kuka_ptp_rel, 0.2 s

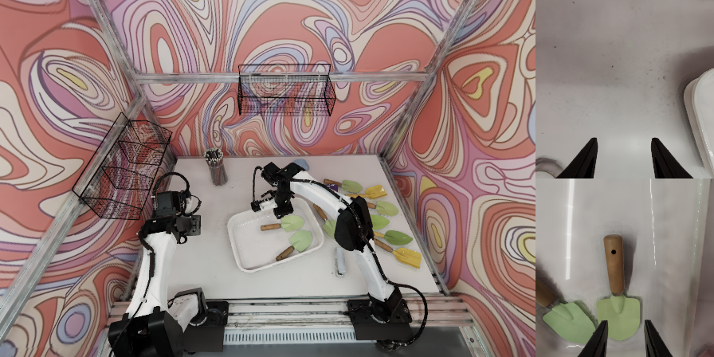R joints 42 133 125 -77 -6 -61, 335 24 101, -3 13 -99, 97 23 0, 34. L joints 11 61 51 -52 4 8, 257 340 163, 48 2 -88, 4 -100 0, 50. Camera -122 64 892, 63 0 -78, -1 -100 -1

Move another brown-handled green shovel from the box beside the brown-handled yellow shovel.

R: PTP_REL {A1 0.37, A2 1.25, A3 1.48, A4 -0.33, A5 -0.06, A6 -0.98}
R: GRIP(34.8)
L: GRIP(49.8)
